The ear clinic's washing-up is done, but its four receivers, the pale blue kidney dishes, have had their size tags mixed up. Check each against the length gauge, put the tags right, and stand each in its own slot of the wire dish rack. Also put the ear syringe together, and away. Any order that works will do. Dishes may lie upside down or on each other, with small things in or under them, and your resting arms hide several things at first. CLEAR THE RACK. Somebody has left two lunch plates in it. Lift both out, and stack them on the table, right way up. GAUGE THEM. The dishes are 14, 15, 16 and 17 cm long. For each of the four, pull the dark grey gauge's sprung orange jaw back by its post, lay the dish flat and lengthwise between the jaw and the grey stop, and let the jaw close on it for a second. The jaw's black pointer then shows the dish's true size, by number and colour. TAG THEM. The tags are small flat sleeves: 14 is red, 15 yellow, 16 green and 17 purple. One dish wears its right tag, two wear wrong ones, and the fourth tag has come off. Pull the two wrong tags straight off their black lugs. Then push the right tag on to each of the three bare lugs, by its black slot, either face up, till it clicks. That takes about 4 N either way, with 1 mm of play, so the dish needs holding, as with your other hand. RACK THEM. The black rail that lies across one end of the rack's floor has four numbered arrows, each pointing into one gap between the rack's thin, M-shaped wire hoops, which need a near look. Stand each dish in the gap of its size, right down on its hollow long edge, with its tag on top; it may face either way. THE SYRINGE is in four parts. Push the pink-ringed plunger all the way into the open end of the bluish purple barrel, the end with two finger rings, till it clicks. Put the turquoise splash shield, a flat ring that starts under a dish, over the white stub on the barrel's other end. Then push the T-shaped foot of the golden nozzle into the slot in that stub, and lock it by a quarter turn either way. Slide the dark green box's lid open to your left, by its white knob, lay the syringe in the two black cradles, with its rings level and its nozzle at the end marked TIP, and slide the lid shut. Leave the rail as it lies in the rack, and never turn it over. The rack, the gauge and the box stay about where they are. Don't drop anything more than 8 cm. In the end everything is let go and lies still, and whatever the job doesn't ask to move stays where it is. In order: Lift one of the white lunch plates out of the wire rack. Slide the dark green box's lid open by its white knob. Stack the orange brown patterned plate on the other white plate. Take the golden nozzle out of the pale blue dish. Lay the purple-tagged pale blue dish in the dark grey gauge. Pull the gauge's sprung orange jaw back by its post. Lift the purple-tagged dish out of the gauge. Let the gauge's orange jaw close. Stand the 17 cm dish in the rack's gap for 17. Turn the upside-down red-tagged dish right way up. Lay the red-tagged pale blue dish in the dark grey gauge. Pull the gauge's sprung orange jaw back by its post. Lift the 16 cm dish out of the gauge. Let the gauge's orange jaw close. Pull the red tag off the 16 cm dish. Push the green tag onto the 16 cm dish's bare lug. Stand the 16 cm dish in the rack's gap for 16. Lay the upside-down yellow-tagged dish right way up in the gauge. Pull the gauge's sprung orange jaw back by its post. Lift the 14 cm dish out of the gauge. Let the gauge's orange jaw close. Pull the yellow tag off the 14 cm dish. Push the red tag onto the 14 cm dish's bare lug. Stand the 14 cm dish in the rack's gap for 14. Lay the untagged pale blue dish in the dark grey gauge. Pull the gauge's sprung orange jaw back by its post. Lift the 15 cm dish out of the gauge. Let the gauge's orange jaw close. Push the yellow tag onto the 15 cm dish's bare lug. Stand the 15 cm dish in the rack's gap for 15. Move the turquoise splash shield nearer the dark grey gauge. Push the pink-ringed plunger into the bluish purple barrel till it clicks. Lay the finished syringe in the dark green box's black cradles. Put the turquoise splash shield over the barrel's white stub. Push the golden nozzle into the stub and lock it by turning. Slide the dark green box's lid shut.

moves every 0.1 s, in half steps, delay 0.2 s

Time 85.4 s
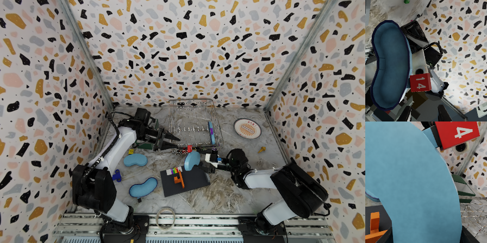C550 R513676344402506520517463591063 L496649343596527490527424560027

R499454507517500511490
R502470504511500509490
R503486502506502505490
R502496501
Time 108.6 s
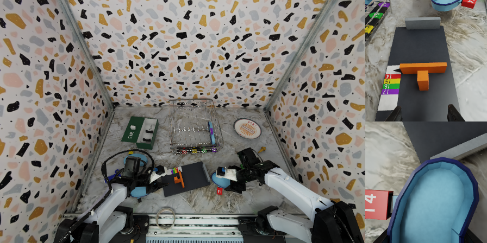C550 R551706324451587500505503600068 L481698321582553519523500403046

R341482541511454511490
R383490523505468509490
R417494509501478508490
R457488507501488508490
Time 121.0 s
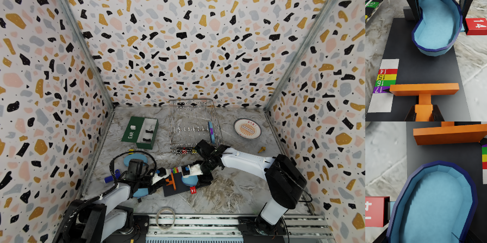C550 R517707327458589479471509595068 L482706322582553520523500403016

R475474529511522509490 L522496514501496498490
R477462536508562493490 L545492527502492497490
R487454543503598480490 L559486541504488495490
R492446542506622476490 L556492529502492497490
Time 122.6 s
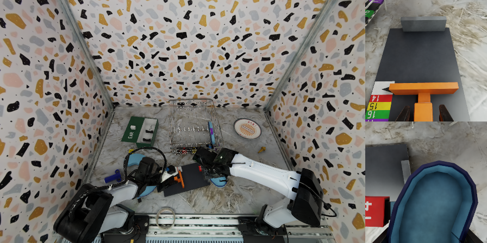C550 R542691330507594533597486519068 L493706325582553519523499403029

R439466533519500528490 L471438469480512502500
R437466535519500528490 L509418495476520499506
R437466535519498528490 L549416512470528497506
R440470532518498526490 L572426528471528495506
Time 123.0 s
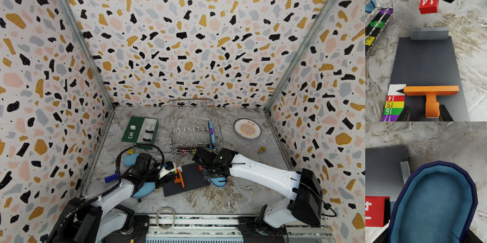C550 R542690330507594534598487516068 L491696328582553521523501403031

R451478528514498521490 L577428535476526492500
R463486522511500516490 L555444520486520492500
R474492518509500512490 L539456512491514493500
R481496511505500509490 L518482494490510497500
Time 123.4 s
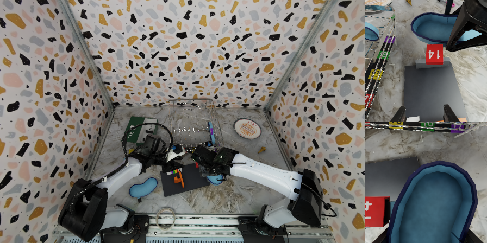C550 R537688332501592538598492516068 L501683337585552509514496401037

R488500506 L506498482488508499500
R496502502 L500506477488506499500
L499506479488506499500
R501504498 L499506479488506499500
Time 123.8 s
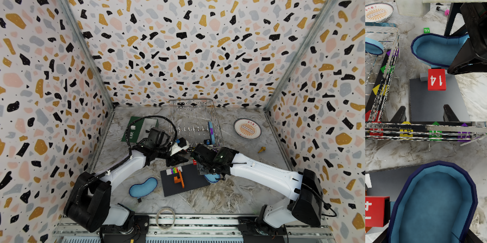C550 R534686335496591542599497515068 L506677341586550507510497401037

R502504497 L499506479488506499500
R502504497 L499504482490506500500
R502506497 L498504486493504499500
R502504497 L499502492
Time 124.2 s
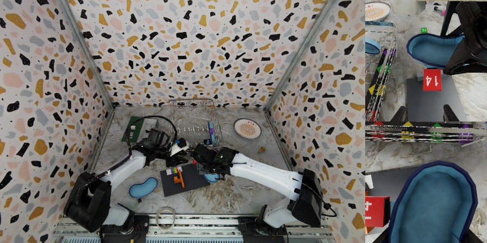C550 R534686335496591542599498515068 L506677340586550504509494401038

R502504497
R502504497
R502504497
R502504497
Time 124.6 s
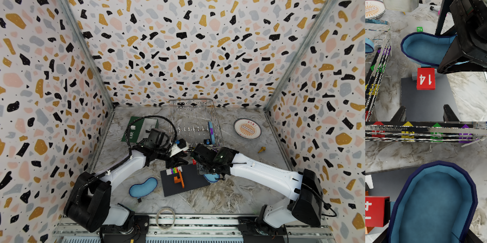C550 R534686335496591542599498515068 L506678338587550502507491401038

R502504497
R504504498 L514506505504500498500
R502504497 L527510508507498498500
R502504497 L546516513511498496500
R502504497 L555522517511494496500
L545532514507492501500
L534536509502494504500
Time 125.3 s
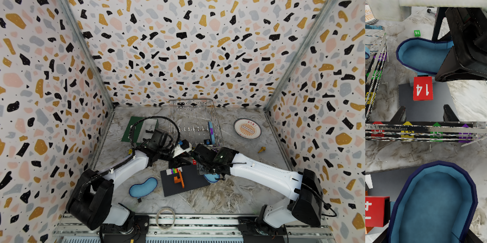C550 R534686335496591542599497515068 L511678338588548500504492400038

L515526509503492502500
L506516512503492502500
L500510513504492501500
L499508512504492501500
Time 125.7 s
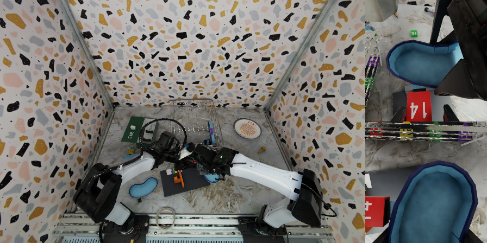C550 R534687335496591542599497515068 L516682337587549498503492400038

L499510512503492502500
L497510510503492502500
L498510509503494502500
L499506504
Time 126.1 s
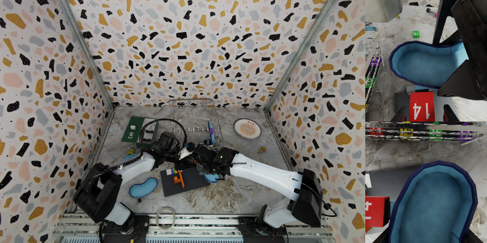C550 R534687335496591542599497515068 L516683338588548500504492400038

L500502503502498501477
L500500500500500500477
L500500500500500500487
L498500503500500500491
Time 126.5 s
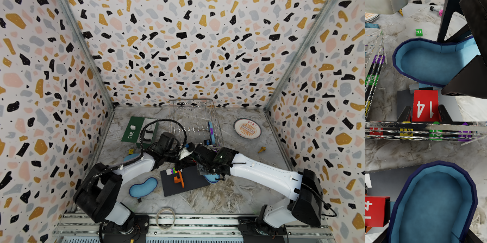C550 R534687335496591542599497515068 L516683338587549502506493400026

L498500503500500500491
L499500502500500500491
L487504497497498508490
L472508496496496515490
L458512492493494522490
R500496503 L443512491491490528490
R504496508 L438510498492488529490
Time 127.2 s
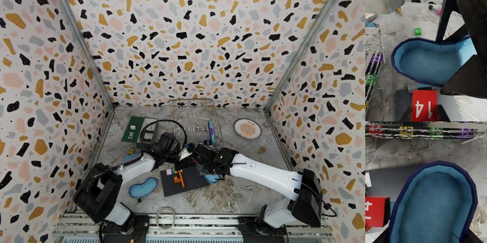C550 R534687334496591541599498516068 L516684337586550501506493400024

R511496506504502495490 L437512499494486528490
R519498505502502491490 L439514501492486527490
R523500503501504488490 L437516499491486528490
R530500503500506487490 L433516498489484530490
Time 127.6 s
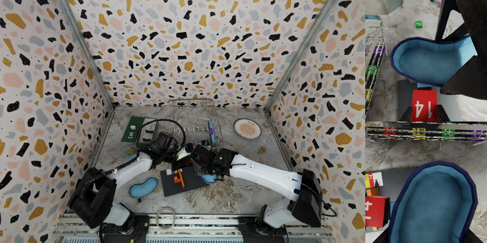C550 R529687334490590541598503518068 L512682337583556503508494400024

R534502501499506484490 L426518498488484531490
R538506499498506483490 L426516501488482531490
R526504500499504489490 L435508505492482527490
R492498504 L466490501499492514490
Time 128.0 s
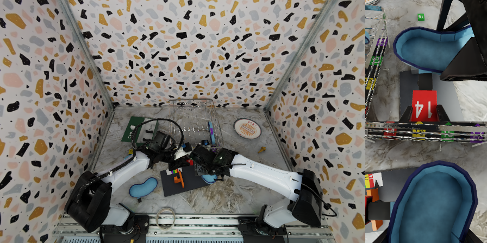C550 R532687334494591541598498517068 L506683337578562505513493401024

R476496504503498510490 L484476501504498505490
R474496505503498512490 L490472503
R475496506503498512490 L492472504
R478498506503498510490 L495472504
